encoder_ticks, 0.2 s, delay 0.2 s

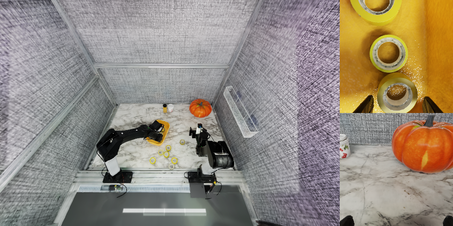R joints -1 89 12 63 -2 -2, 362 -307 98, 97 1 -24, 1 -100 3, 93. L joints -42 105 67 -32 3 -19, 292 28 40, 22 -26 -94, -43 -89 15, 56. Camera -123 -70 878, 65 0 -76, 0 -100 0
2039,3058,2183,2768,2026,2030,93,1566,3247,2811,1686,2083,1836,56

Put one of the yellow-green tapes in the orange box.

2039,3058,2183,2768,2026,2030,93,1521,3092,2834,1531,2058,1843,55
